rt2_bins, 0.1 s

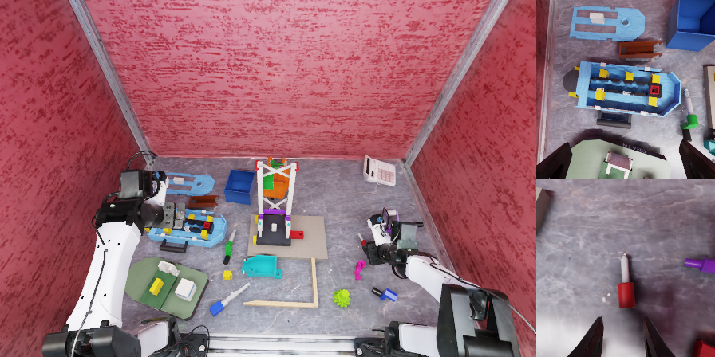R 299 -308 45, 56 13 -82, 23 -97 0, 36. L 298 334 229, 53 0 -85, 1 -100 0, 97. Camera -122 37 898, 65 1 -76, 2 -100 1

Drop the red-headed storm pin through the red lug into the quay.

0 131 129 127 128 127 129 159 128 128 128 128 128 128 0
